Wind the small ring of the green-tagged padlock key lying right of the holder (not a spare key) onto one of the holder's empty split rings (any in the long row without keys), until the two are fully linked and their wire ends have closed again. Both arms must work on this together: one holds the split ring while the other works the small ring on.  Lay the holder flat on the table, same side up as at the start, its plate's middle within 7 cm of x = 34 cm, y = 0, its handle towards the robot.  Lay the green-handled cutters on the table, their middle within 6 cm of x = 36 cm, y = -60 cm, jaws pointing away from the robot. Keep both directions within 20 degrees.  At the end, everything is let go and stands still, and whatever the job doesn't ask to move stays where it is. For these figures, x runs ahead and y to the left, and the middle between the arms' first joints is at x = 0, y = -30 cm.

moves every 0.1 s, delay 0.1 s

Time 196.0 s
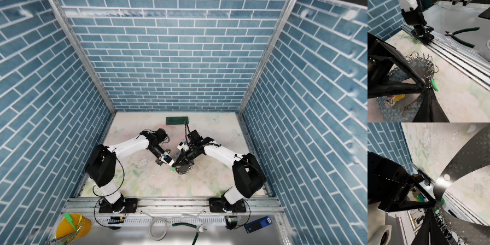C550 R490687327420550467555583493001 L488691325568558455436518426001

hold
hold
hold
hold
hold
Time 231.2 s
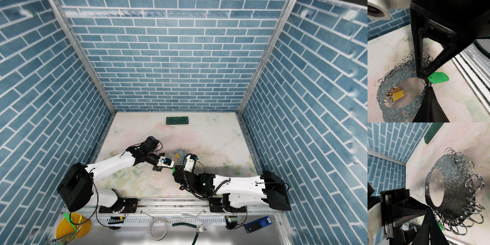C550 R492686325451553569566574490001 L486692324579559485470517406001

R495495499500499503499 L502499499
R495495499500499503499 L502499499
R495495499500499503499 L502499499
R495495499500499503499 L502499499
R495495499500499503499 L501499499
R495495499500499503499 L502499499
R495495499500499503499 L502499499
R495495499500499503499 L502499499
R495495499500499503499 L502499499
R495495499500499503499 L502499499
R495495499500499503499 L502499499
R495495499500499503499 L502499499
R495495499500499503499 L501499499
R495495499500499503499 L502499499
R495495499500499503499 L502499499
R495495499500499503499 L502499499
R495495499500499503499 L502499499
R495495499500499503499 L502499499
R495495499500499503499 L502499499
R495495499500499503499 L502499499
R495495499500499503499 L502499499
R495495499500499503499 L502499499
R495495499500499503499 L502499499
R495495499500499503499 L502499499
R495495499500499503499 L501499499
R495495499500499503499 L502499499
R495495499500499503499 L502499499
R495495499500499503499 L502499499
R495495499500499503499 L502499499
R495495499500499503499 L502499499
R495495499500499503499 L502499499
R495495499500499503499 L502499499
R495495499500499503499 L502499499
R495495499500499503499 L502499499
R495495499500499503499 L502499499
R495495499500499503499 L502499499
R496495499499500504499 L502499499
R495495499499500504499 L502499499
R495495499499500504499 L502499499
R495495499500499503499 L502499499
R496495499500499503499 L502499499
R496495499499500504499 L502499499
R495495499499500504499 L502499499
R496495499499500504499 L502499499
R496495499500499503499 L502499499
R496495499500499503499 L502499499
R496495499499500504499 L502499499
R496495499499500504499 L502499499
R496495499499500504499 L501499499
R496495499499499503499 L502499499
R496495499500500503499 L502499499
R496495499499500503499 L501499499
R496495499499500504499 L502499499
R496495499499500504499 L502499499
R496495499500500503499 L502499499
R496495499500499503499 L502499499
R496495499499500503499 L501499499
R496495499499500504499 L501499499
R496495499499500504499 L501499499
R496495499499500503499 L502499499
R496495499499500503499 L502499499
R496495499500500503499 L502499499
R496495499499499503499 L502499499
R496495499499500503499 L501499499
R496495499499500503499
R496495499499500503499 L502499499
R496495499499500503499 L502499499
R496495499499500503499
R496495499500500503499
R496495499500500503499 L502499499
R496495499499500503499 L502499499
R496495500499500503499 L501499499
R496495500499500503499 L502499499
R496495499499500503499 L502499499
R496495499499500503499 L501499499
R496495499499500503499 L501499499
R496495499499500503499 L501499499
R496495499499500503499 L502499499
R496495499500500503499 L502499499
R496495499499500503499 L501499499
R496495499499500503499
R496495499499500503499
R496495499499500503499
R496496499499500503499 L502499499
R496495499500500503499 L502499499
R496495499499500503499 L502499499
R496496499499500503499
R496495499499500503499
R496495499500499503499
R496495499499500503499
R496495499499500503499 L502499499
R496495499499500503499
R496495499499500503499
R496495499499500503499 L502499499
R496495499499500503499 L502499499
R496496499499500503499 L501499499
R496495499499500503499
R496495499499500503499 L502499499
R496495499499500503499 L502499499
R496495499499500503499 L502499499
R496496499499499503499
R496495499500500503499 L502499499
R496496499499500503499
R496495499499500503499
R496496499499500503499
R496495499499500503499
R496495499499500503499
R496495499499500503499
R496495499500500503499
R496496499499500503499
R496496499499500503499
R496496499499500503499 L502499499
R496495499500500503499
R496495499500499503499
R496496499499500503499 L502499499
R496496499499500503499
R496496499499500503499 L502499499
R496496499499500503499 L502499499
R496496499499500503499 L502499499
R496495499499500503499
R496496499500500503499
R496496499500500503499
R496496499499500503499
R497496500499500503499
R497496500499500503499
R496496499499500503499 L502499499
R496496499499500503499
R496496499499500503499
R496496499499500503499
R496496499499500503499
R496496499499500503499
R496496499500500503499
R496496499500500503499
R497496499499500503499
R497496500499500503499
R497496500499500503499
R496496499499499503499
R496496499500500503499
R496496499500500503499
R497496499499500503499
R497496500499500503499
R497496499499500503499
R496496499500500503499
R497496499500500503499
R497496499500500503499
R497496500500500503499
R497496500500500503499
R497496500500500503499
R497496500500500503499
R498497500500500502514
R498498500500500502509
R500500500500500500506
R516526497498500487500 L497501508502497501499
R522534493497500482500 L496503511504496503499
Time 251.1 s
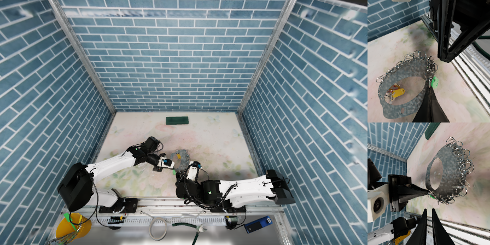C550 R495684314449553568566575491010 L487692323579559484468517407001

R505497502501503500500
R504497502
R502497501
R501497501
R499498500
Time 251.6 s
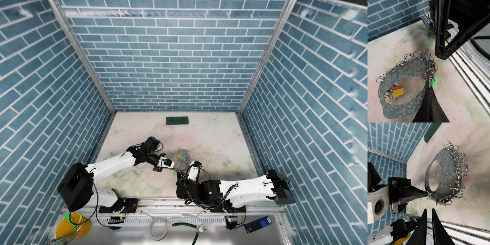C550 R496684315451552570566575490010 L487692323579559484468517407001

R499498500
R499498500
R499498500
R498498500
R498498500
R498498500
R498498500
R499498500
R499498500
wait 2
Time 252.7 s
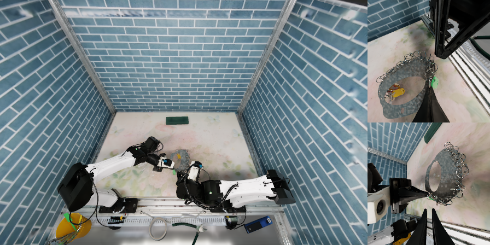C550 R496683315451552570565575490010 L487692323579559484468517407001

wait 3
R500500498 L499498501500499500499
R500500496 L497495502500498500499
R501499492500498499500 L493491504500495500499
R502498487500496497500 L489488506500493500499
R504497484499491494500 L483487510499489501499
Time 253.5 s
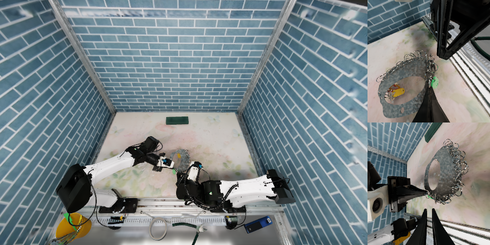C550 R496683313449553568567574492010 L486689323581557486470520407001

R505496482498487492500 L479489511498486502499
R506498480497482488505 L474492514497482503499
R505501476496478485505 L470495515496480504499
R505505474496476483509 L465502518495477505499
R505507472496474482506 L462509518494475506499
